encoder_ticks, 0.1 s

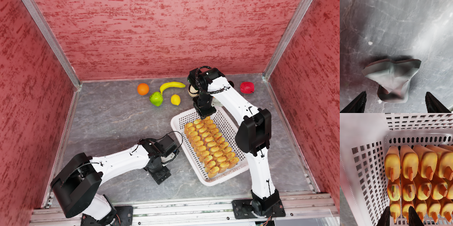R joints 27 128 125 -88 0 95, 383 -114 129, -1 -1 -100, -93 -36 1, 20. L joints -51 89 51 -48 0 2, 163 98 35, 4 -6 -100, -81 -58 0, 73. Camera -107 44 890, 56 -1 -83, -5 -100 -2
2351,3503,3475,1044,2044,3132,20,1464,3064,2631,1507,2053,2076,73

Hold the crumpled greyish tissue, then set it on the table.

2351,3503,3475,1044,2044,3132,19,1460,3087,2615,1559,2055,2072,72
